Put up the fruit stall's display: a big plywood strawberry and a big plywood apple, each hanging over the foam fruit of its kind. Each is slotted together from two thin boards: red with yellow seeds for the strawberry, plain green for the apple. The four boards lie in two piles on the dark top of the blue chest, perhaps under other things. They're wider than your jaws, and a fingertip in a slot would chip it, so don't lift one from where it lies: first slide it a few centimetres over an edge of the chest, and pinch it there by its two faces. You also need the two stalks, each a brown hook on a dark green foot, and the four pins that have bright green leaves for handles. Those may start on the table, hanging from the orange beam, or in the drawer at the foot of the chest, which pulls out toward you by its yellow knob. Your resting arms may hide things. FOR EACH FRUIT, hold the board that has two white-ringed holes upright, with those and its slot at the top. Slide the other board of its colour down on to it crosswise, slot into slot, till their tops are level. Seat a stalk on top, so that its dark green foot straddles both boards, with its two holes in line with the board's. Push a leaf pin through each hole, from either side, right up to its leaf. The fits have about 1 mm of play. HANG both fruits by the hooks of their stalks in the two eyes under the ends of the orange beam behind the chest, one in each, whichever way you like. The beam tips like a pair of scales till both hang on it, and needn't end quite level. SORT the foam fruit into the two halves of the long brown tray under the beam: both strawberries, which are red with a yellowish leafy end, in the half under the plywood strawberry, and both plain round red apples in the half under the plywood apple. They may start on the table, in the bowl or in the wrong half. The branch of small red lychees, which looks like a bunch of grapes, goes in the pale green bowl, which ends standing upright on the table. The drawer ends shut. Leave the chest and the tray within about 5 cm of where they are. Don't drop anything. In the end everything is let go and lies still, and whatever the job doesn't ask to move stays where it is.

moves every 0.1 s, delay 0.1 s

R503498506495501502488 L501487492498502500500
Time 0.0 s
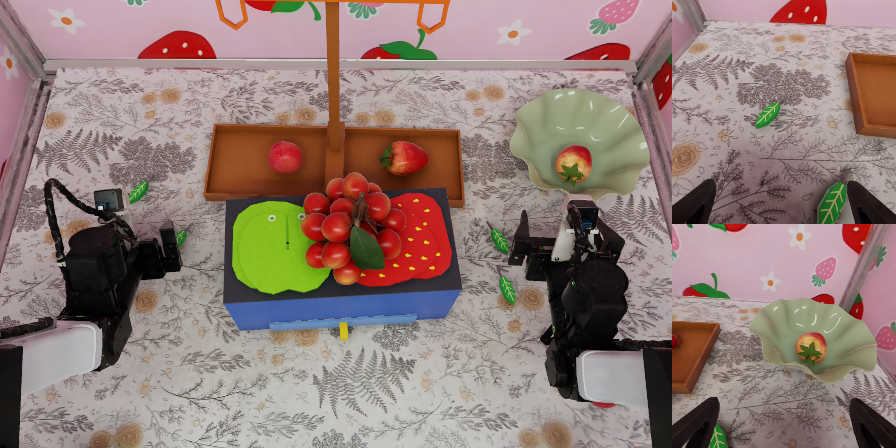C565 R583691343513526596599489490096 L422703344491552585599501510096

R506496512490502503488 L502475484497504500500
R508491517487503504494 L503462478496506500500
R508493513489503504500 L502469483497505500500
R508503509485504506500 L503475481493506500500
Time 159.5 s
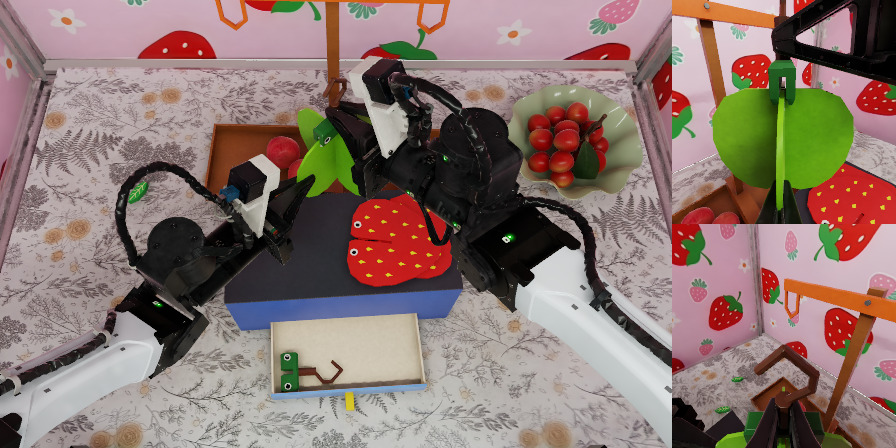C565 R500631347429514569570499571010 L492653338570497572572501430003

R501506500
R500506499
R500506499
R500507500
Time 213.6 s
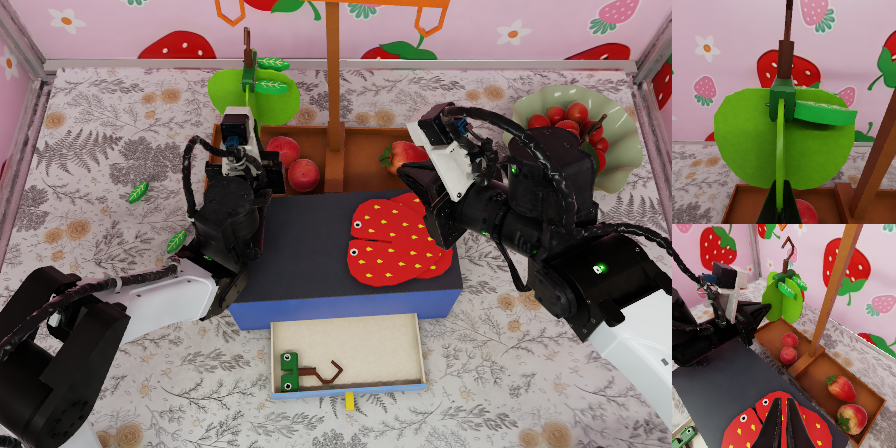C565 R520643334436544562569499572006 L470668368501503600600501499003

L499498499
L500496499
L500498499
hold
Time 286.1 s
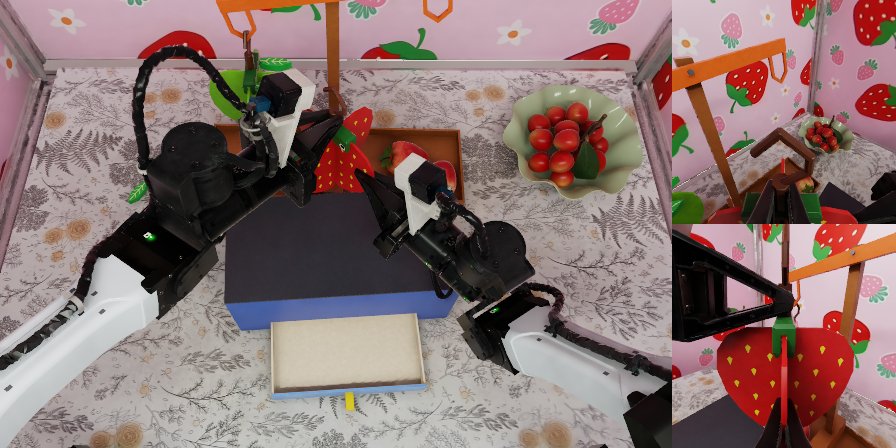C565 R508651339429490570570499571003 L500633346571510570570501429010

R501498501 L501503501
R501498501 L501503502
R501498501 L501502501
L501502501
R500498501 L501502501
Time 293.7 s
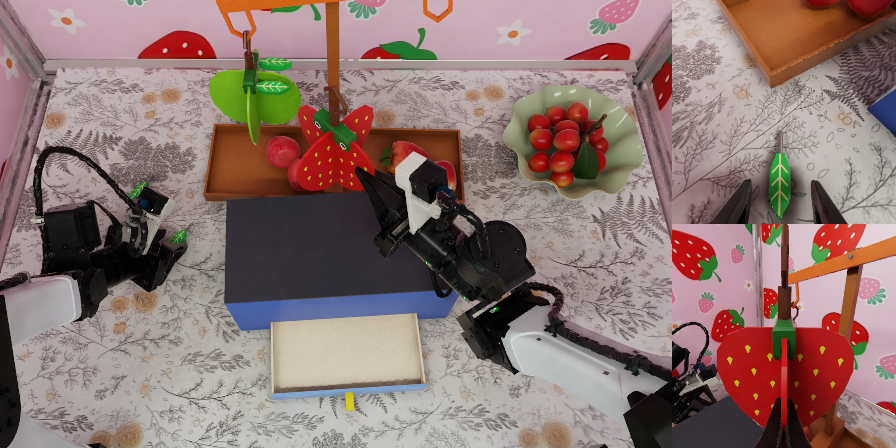C565 R508650339429489570570499571003 L434713343541568561583500444044

L500504502
L500507501
L500508499
L501508499
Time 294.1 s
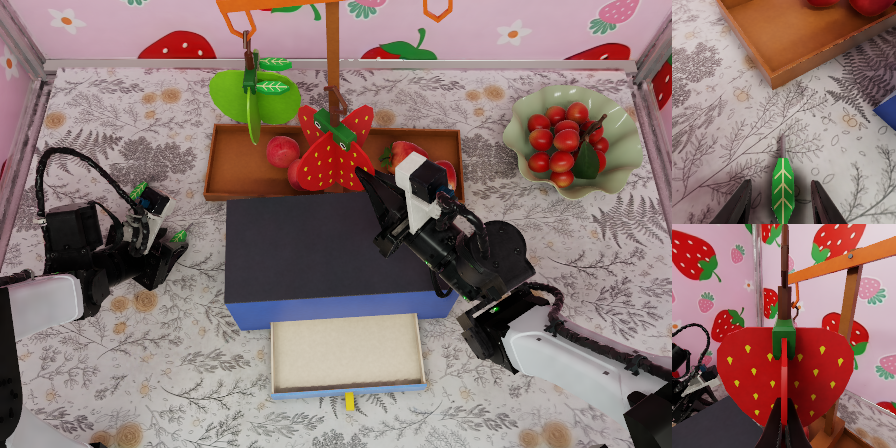C565 R508650339429489570570499571003 L434714344541567562583501444044

L501506497
L501504496
L501504495
L501504495
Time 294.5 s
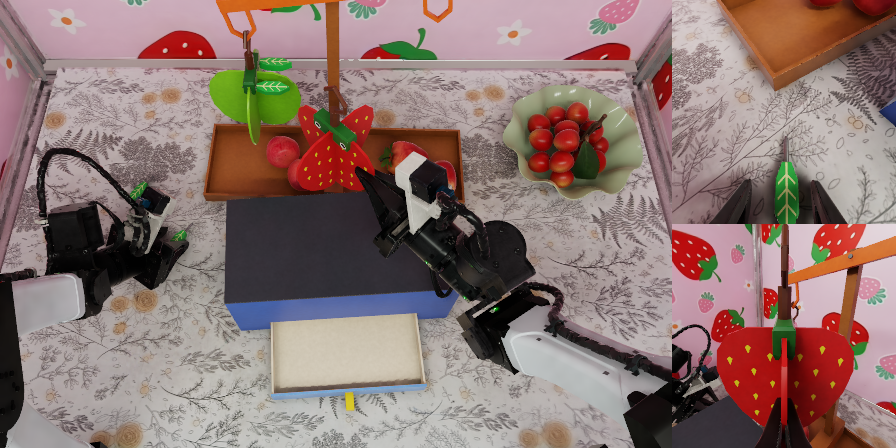C565 R508650339429489570570499571003 L433715345541566563583502444044

L501505494
L501504495
L501502497
hold
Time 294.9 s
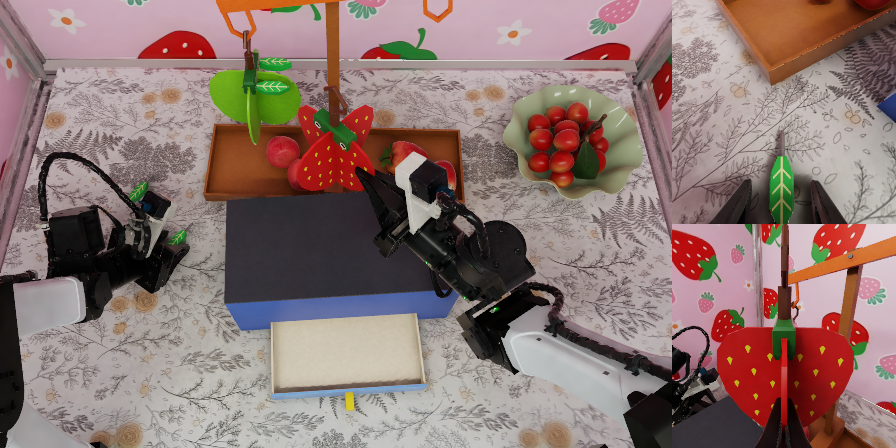C565 R508650339429489570570499571003 L434716343541567562583501444044

hold
hold
hold
L500500500499500499460
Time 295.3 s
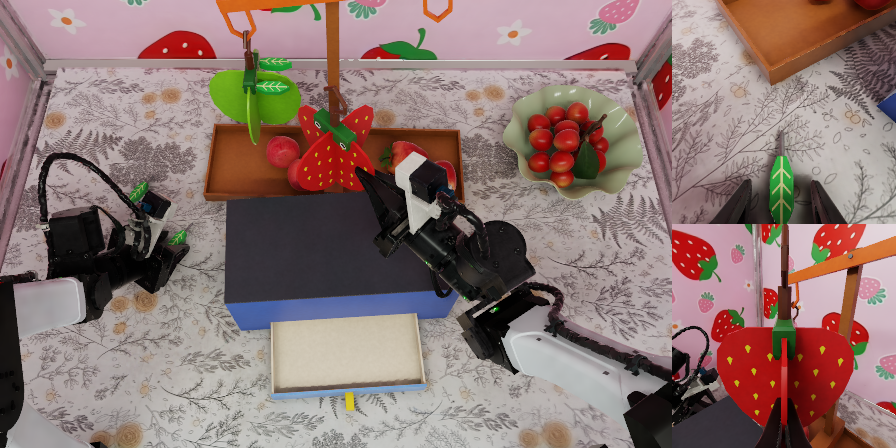C565 R508650339429489570570499571003 L434716343541567562583502444044

L500500500499500499460
L500500500499500500477
L500501500499499500486
L499500500499499500486
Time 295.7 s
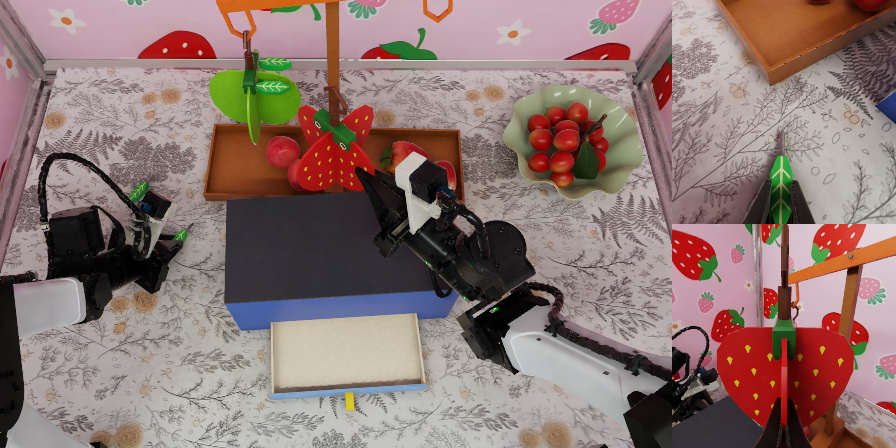C565 R508650339429489570570499571003 L434716343541566562583501444015

L500500500499499500486
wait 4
L498478497
L497456493
L506437492501501500490
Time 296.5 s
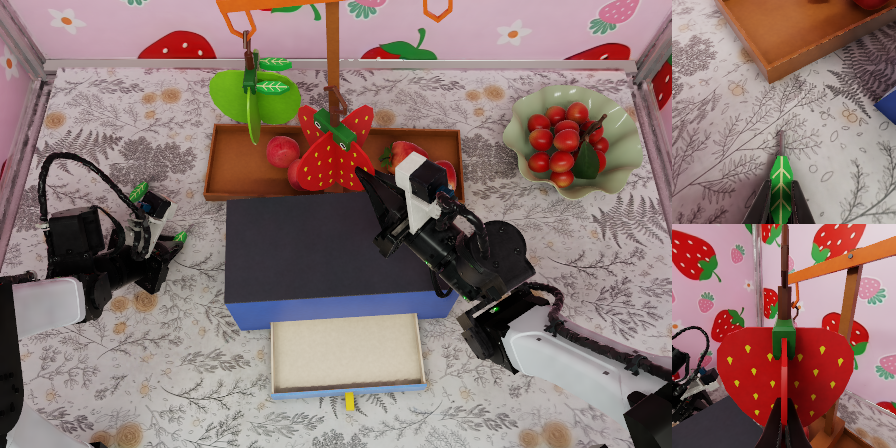C565 R508650339429489570570499571003 L434714342542568561583500444015

L514426495503503501490
L524433493500504500490
L531442488496504500490
L532446486494503500490
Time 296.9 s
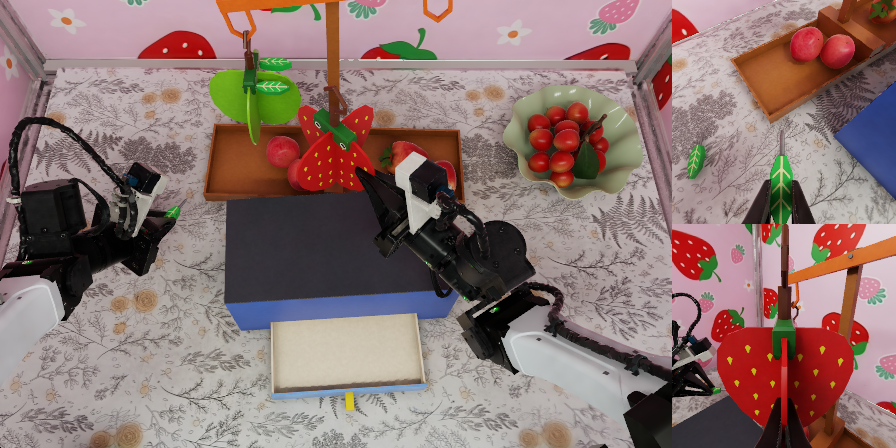C565 R508650339429489570570499571003 L440688342544564563580503440015

L530444486495502500490
L528442488497502500490
L528441488497501500490
L530442487497502501490
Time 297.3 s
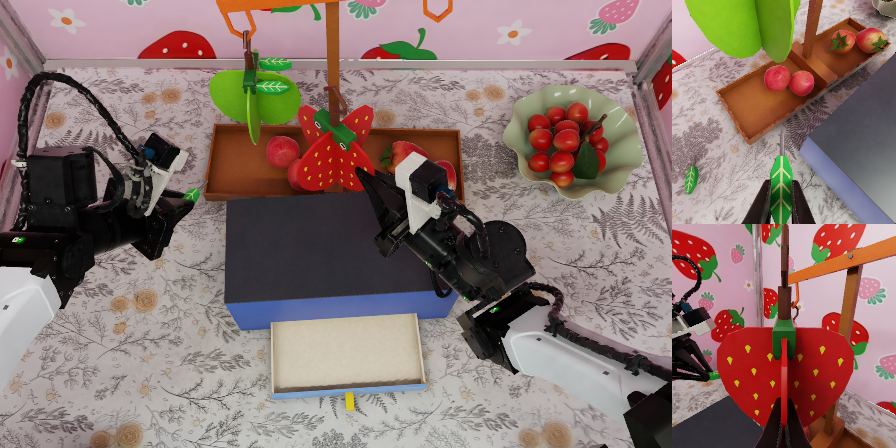C565 R508650339429489570570499571003 L450672340548565559577501437015

L533442487498502501490
L536445486498503501490
L538448486498503501490
L540454487498503501490
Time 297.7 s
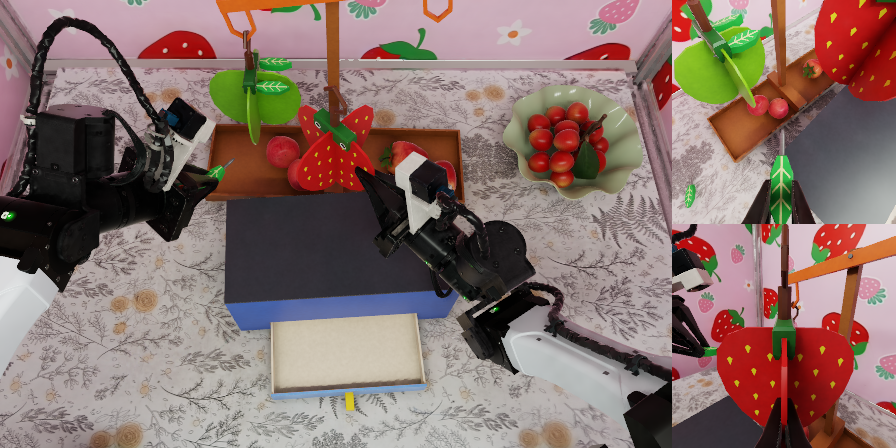C565 R508650339429489570570499571003 L465650337552564556572501431015

L542459490497503501490
L531478496496501502490
L519492501497499502490
L508503504498498502490
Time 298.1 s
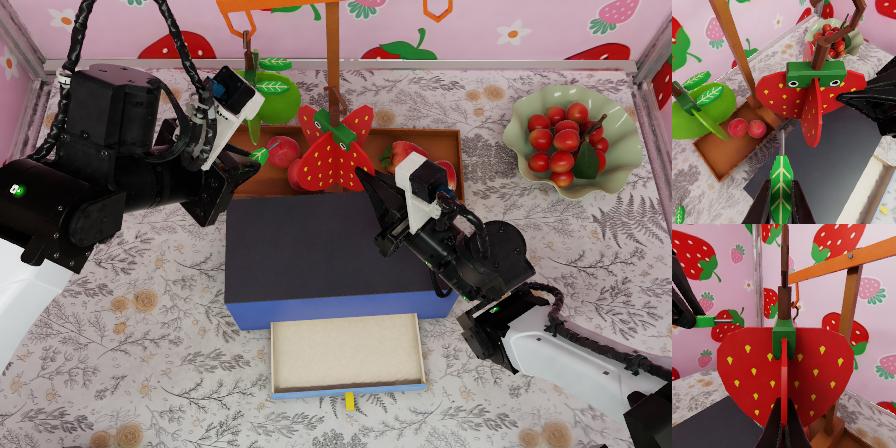C565 R508650339429489570570499571003 L478639334556565552568500427015

L506503505
L507498507
L510494507
L510492508503499499490
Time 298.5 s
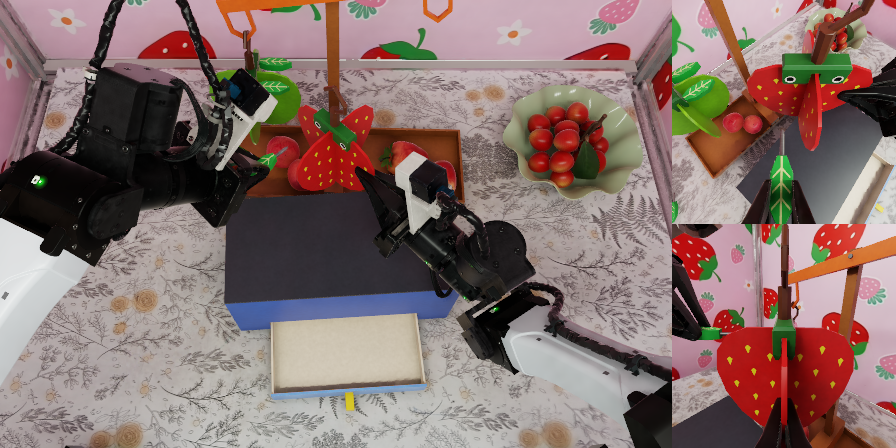C565 R508650339429489570570499571003 L479642335554568550569498428015

L510492508504499499490
L507492507504499499490
L505491506504499499490
L503490507505499499490
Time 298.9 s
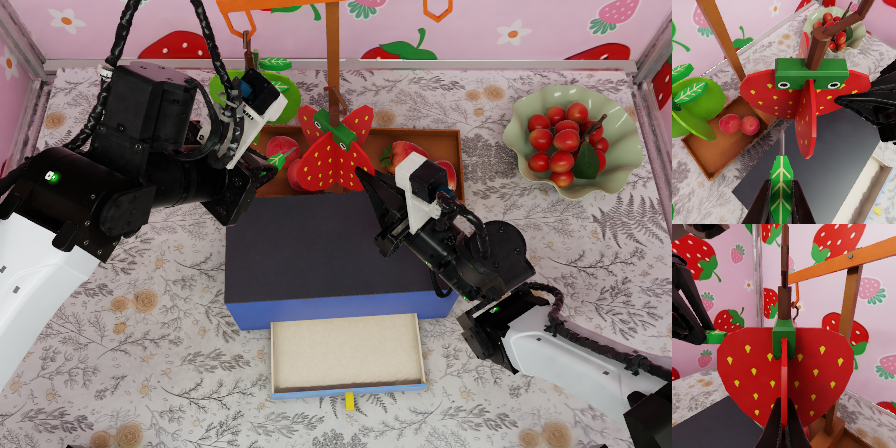C565 R508650339429489570570499571003 L481643335553569549569498428015

L503490507505500499490
L503490506505500499490
L503490506505500499490
L503491506504500499490
L502493505504500499490
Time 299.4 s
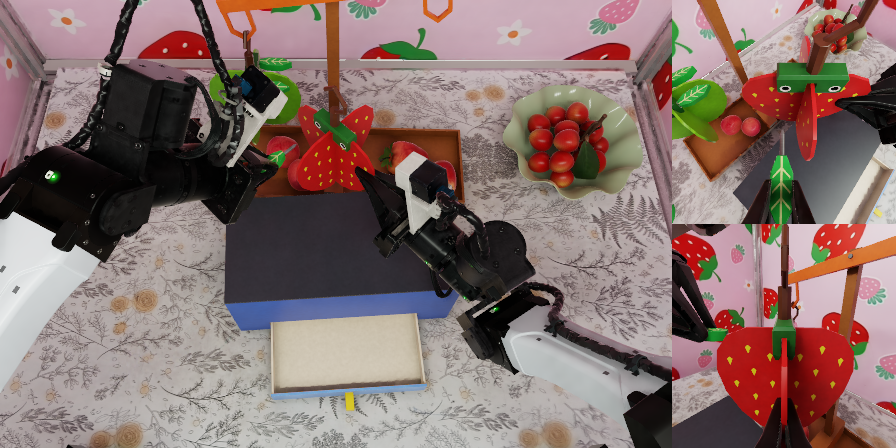C565 R508650339429489570570499571003 L481642335553568550570499428015

L502496503
L501498501
hold
hold
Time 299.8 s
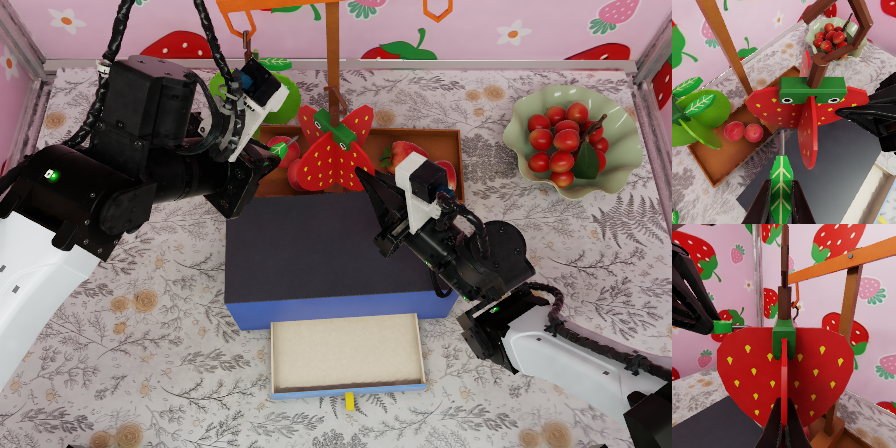C565 R508650339429489570570499571003 L482640337554566553570500428015

hold
hold
hold
hold
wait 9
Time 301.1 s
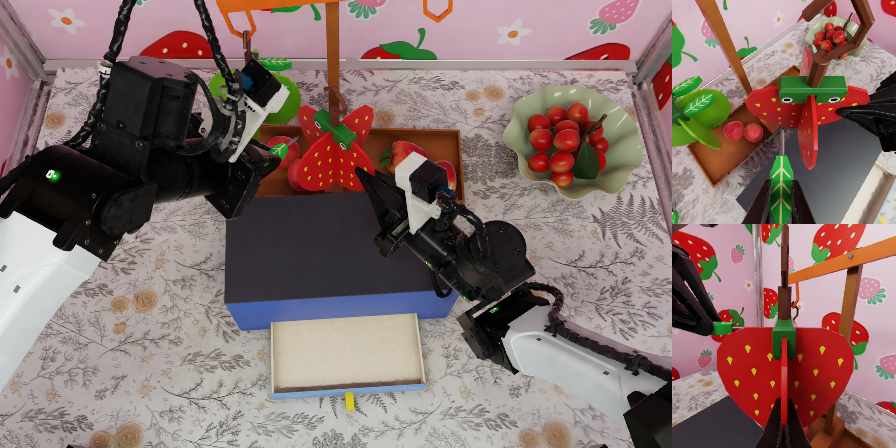C565 R508650339429489570570499571003 L482640337554566552570500428015

hold
L503500502
L506500504
L506500504
L508500507
L509500509
L510499510
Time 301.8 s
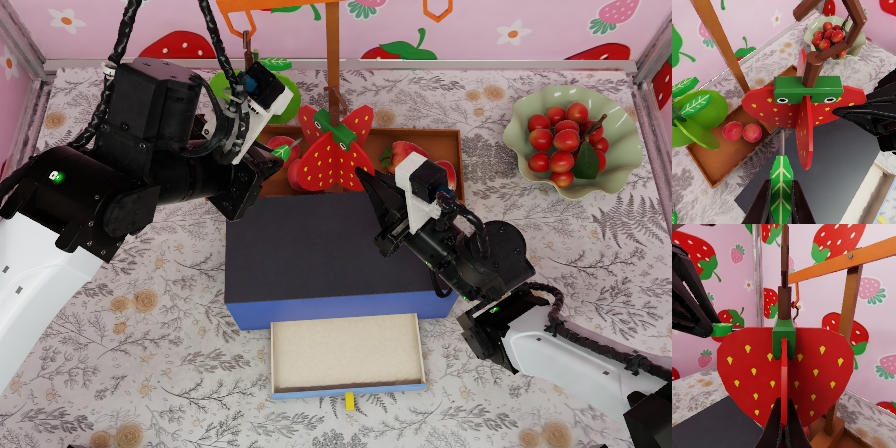C565 R508650339429489570570499571003 L483641336554566552569500428015

L510497511
L510495512
L510495512
L508496510
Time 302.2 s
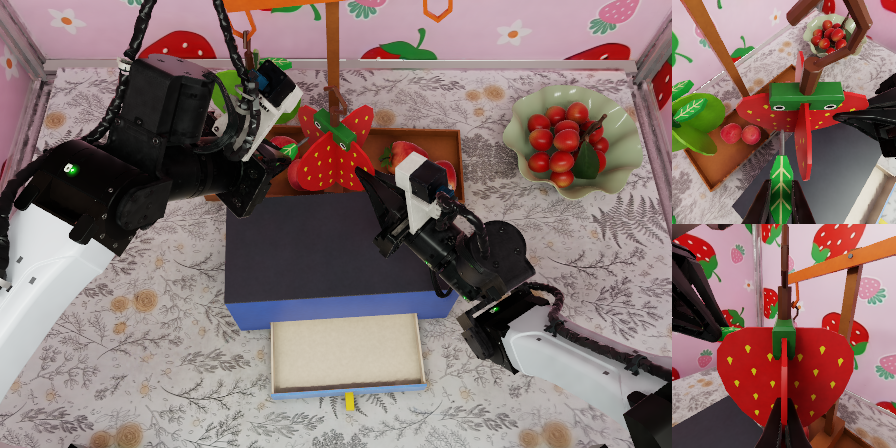C565 R508650339429489570570499571003 L485641338554567552569501427015

L506497508
L504496507
L504496507
L504496507
L504496507
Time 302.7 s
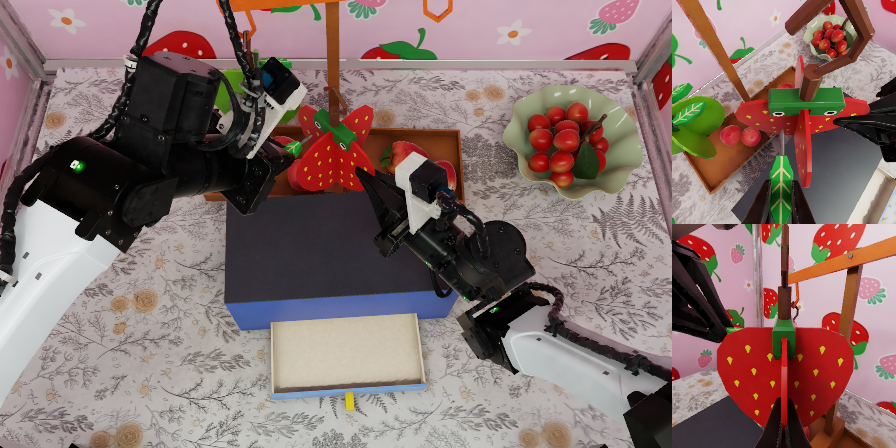C565 R508650339429489570570499571003 L486641339554567552569501428015

L503497505
L502498503
L501499501
hold
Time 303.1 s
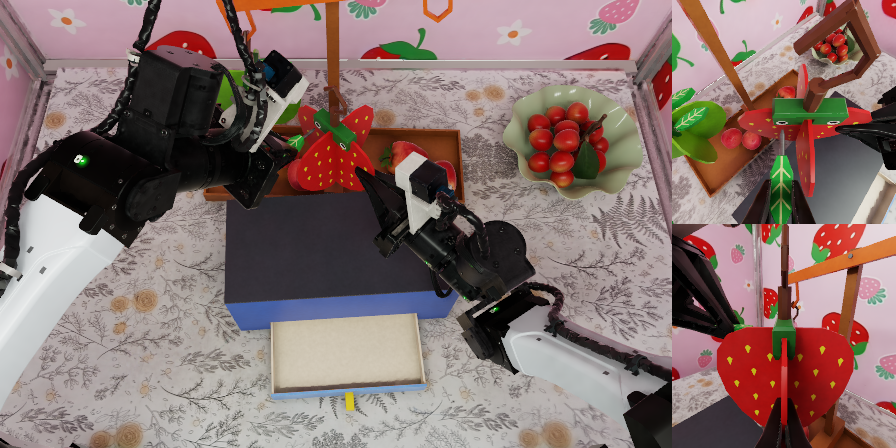C565 R508650339429489570570499571003 L487641340554566552570500428015

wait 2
L502500501
L503500503
L504500504
L503500504
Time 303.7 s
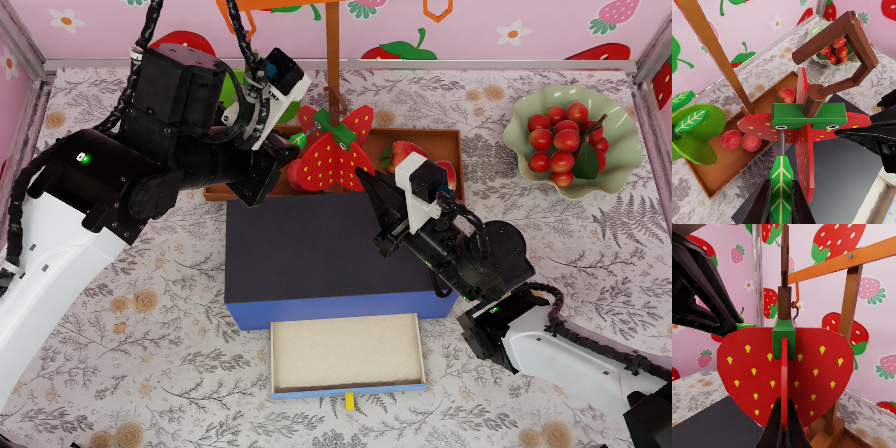C565 R508650339429489570570499571003 L487640341554566552569500428015

L502500502
hold
hold
hold
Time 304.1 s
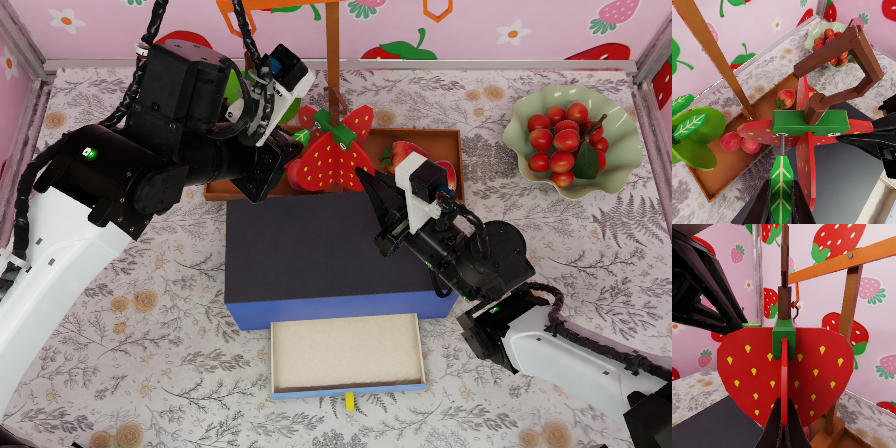C565 R508650339429489570570499571003 L488640341554566553570500428015

hold
L501500502
L503500504
L504500504
L505501504
L505501504
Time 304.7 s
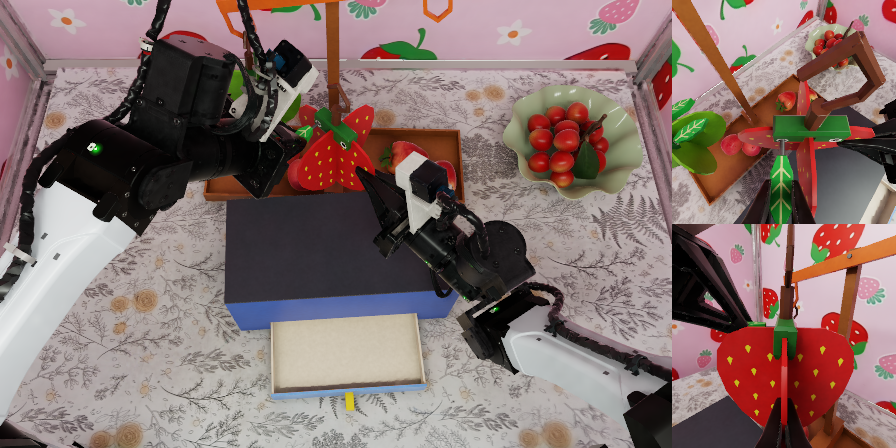C565 R508650339430489570571499571003 L490640343554566553569501428015

L504500503
L503500503
L504500504
L504500503
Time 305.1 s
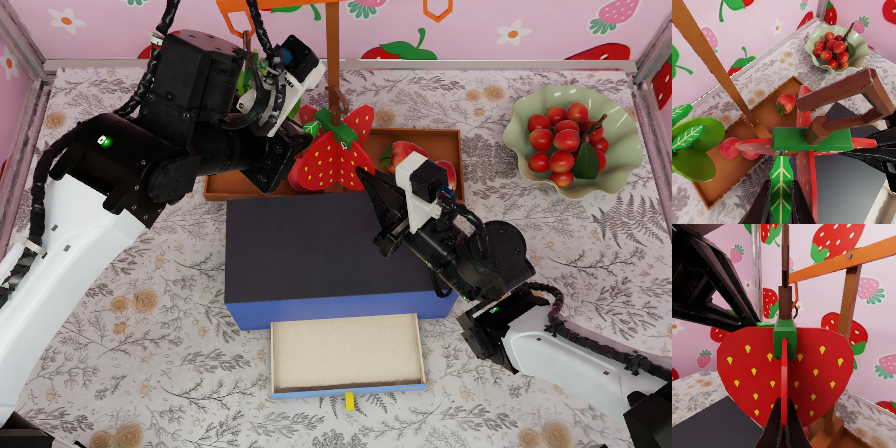C565 R508650339430489570571499571003 L491640345554566553569501428015

L502500502
hold
hold
hold
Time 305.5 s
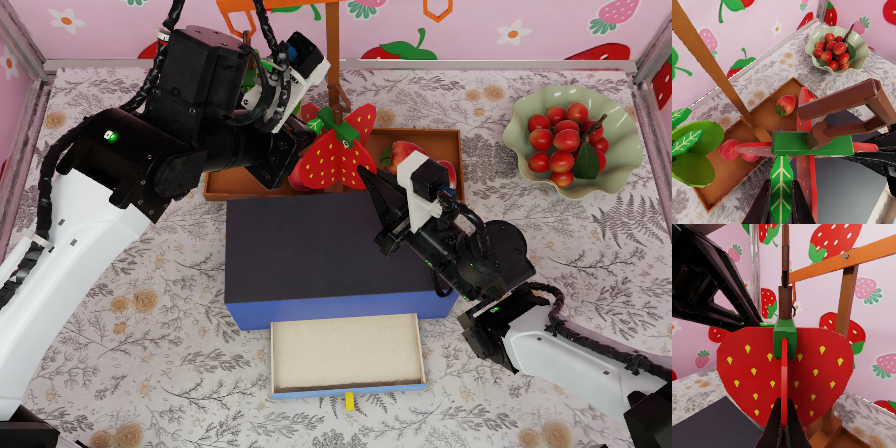C565 R508650340430489571571499570003 L492640345554566553569501428015

L499500500499500500514
L500500500500500500509
L500500500500500500507
L500502499
L492495492
